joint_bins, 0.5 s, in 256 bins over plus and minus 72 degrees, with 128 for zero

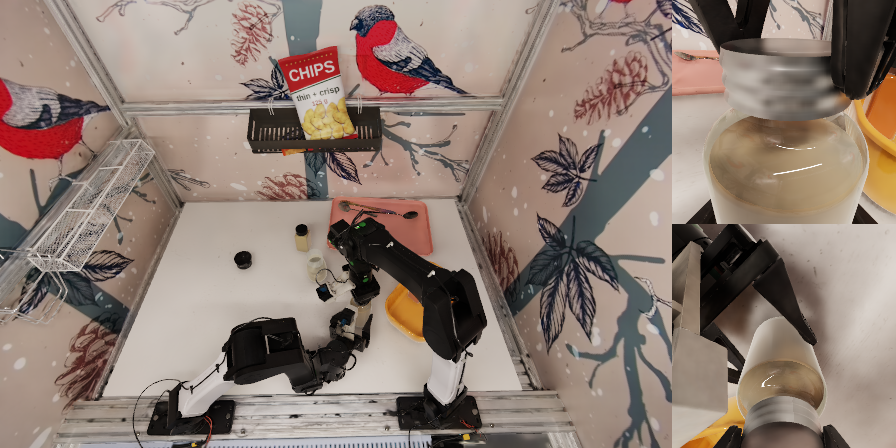R joints 36 104 90 -80 1 -75, 259 -121 128, -8 -4 -100, 94 34 -9, 41. L joints -74 134 49 77 -46 -12, 245 -122 43, 88 -47 -10, -46 -88 9, 63. Camera -124 -55 883, 65 0 -76, -2 -100 -1

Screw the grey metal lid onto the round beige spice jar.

128 128 128 128 128 164 88 128 128 128 128 128 128 138
